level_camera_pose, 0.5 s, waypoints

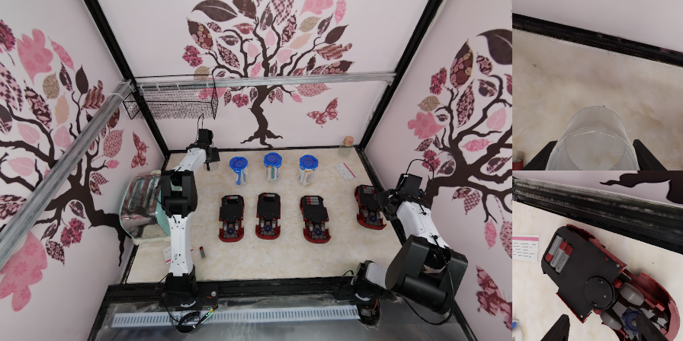R 494 729 436, 26 82 50, 36 40 -84, 54. L -265 754 741, -16 78 60, 97 0 26, 63. Camera 860, -2 76 65, 100 3 0
R623682359526582550536540416054 L434689435484578560597500526063

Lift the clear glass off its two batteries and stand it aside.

R623682359526582551536540416055 L434694437485578561597500525088
